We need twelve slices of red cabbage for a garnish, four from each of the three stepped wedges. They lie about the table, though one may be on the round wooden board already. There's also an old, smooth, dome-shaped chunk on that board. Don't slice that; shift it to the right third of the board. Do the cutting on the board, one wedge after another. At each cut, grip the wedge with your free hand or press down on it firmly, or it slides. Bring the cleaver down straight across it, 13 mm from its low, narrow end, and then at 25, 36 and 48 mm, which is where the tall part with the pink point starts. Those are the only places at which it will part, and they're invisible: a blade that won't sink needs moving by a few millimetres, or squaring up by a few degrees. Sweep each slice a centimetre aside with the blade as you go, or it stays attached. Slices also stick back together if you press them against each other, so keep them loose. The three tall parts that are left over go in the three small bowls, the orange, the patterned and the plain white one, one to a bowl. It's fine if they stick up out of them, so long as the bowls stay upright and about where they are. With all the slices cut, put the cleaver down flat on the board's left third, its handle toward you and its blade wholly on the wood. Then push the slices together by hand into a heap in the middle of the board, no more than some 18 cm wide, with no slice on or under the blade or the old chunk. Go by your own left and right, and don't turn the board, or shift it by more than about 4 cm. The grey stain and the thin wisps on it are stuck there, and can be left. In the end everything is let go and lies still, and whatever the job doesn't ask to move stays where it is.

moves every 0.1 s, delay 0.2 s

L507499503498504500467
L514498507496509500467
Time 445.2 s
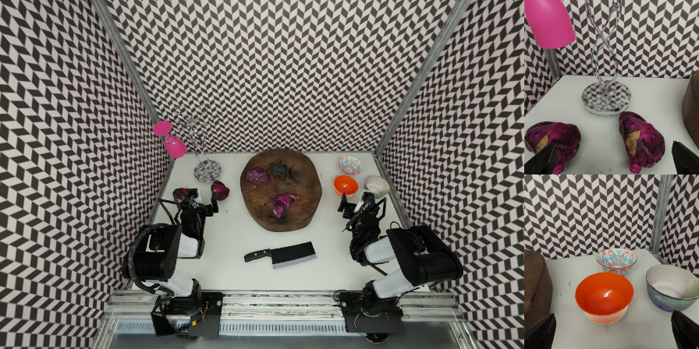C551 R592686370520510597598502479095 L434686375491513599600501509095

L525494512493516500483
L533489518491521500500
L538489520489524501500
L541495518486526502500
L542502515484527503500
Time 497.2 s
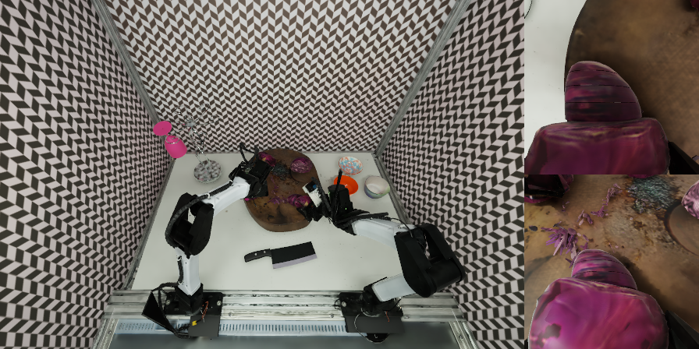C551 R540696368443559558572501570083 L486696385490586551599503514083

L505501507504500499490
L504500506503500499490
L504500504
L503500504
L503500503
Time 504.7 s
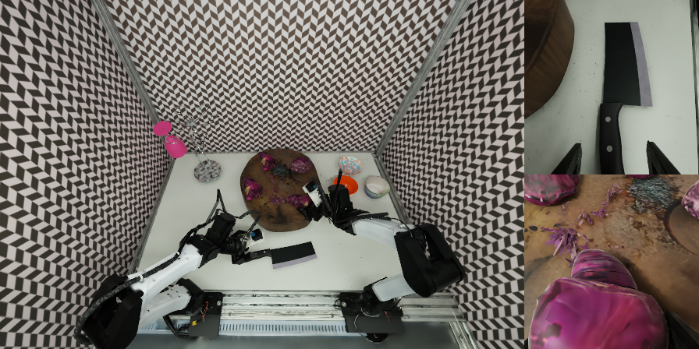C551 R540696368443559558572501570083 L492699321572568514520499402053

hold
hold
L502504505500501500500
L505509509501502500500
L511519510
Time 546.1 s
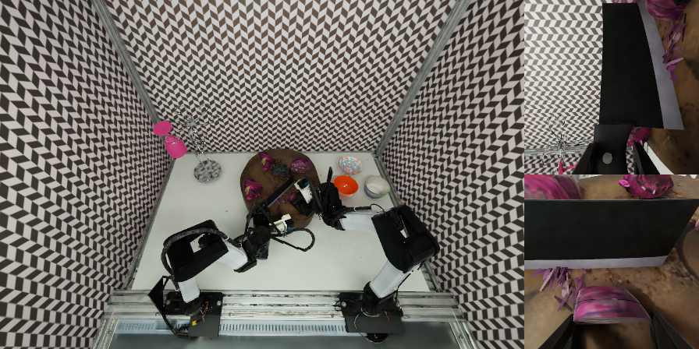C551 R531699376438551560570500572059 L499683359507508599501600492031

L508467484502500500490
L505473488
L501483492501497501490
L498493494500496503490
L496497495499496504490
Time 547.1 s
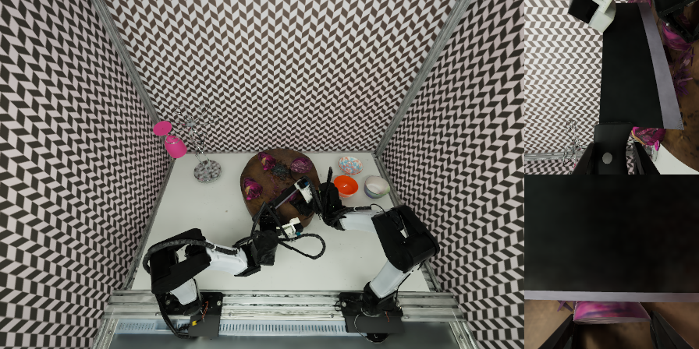C551 R531699376438551560570500572059 L506673351511506599500600494031

L497496499
L497496499
L497496500
L497497500
L497497500
L497497500
L498497500
L498497500
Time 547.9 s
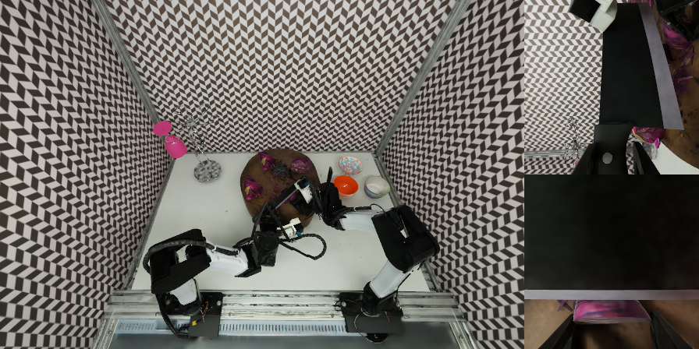C551 R531699376438551560570500572059 L506673351510506599500600494031

L499498500
hold
hold
hold
hold
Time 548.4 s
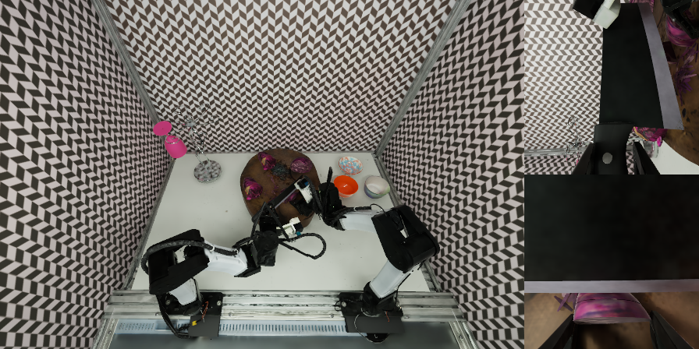C551 R531699376438551560570500572059 L506672351509506599500600494031

L499501501
L499502501
L499503501
L499505501
L499508501499500501490
L500512501
L500519500
L500526500498500502490
L499533500497500503490
L497535500497500503490
L496536499497500502490
L496539498497501503490
L496538498496501505490
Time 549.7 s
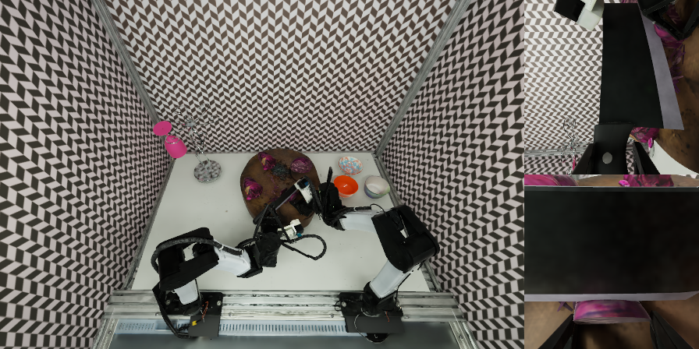C551 R531699376438551560570500572059 L506677351508506599500600494031

L495536498496502506490
L495529498496502506490
L495524498496502506490
L492519501497502506490
L488515505497502505490
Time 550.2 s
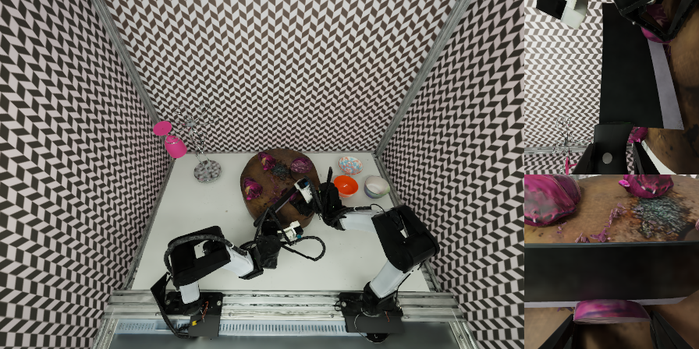C551 R531699376438551560570500572059 L507681351508506600501600494031

L485507507498502505490
L484498509498501504490
L482492510499500503490
L482491510
L485496508499502503490
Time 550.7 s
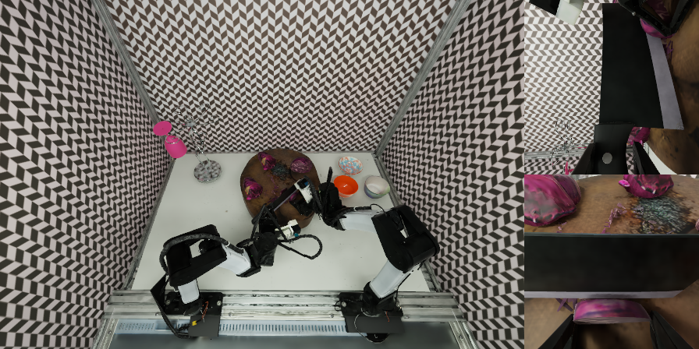C551 R531699376438551560570500572059 L504680354509507599500600493031

L488502507498503504490
L496499500499503504490
L504493492499503503490
L509491488499503502490
L511489488
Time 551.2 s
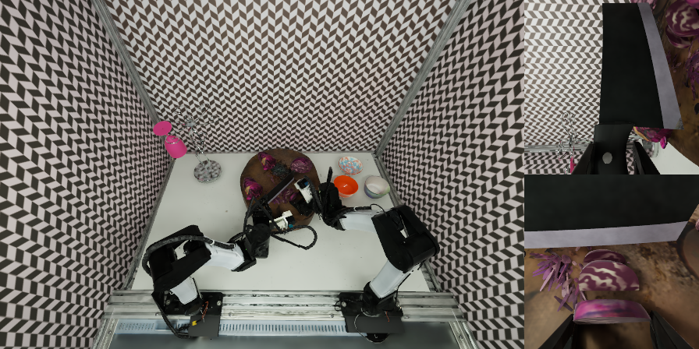C551 R531699376438551560570500572059 L499674358507505600501600495031

L507493494
L502498498
L498502500
L498503500
hold
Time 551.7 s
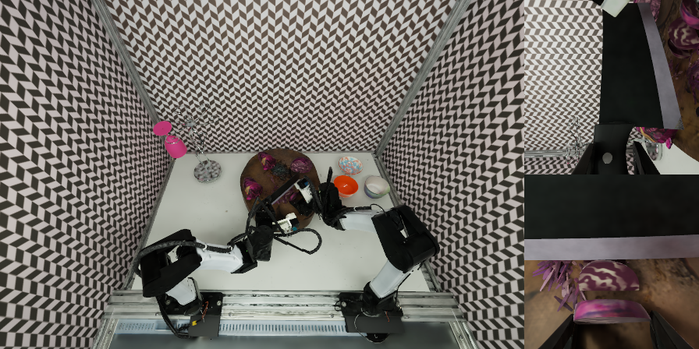C551 R531699376438551560570500572059 L503670354510506599500600494031

hold
hold
R500500500500500500536
R500500500500500500536
R500500500500500500522
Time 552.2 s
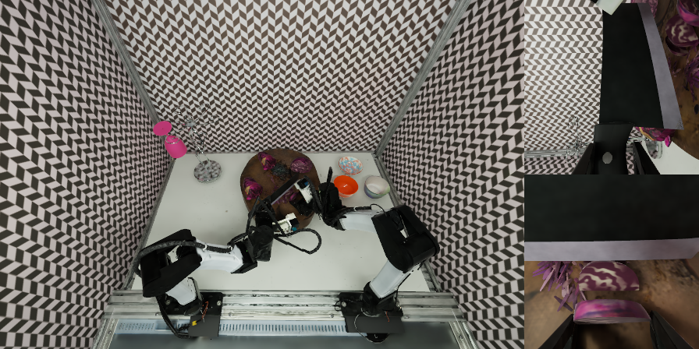C551 R531699376438551560570500572065 L502670354510506599499600494031

hold
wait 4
R504495496
R509489491
R520483485499502500500
R527476481500503500500
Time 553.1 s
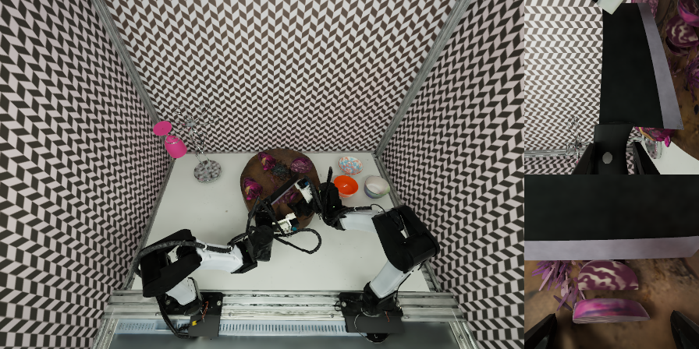C551 R532699376439552560570500571093 L502670354510506599500600494031

R525474488501504502500
R528474494502506502500
R531478496501507502500
R536481494500509501500
R538482495502511501500
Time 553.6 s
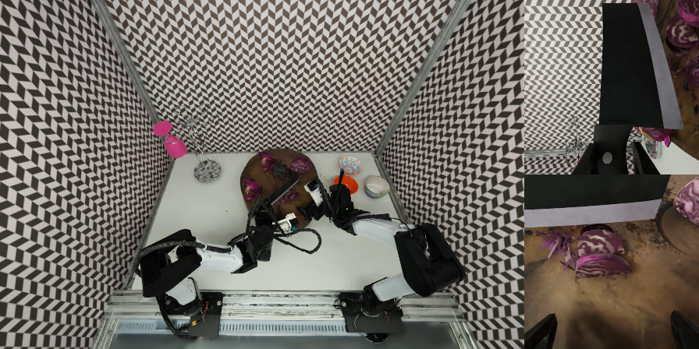C551 R543695369445558560574502567093 L502670354510506599500600494031

R539484495503511501500
R539487496504512501500
R541490498505513501500
R540492498507514501500
R539492500508514501500
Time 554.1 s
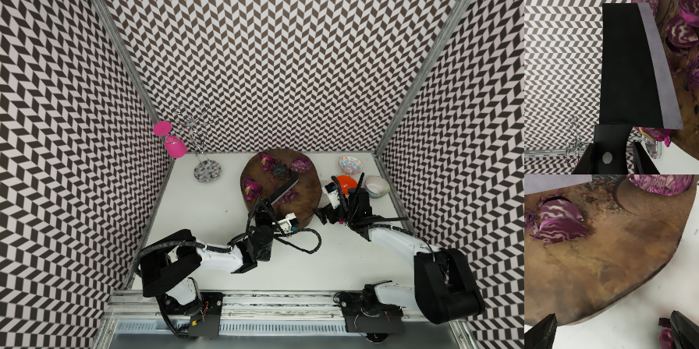C551 R559694364456563564584503555093 L502670354510506599500600494031

R538494500509514501500
R535492503510513501500
R530491504510511501500
R525487508511509501500
R517482511512506501500
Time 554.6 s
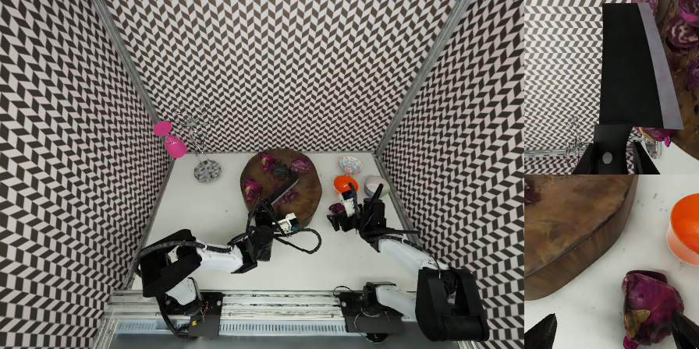C551 R575700358469566569592504538094 L502670354510506599500600494031

R514481512513505500500
R511481512513504500500
R512482512512504500500
R511481513512504500500
R511480513512504500500
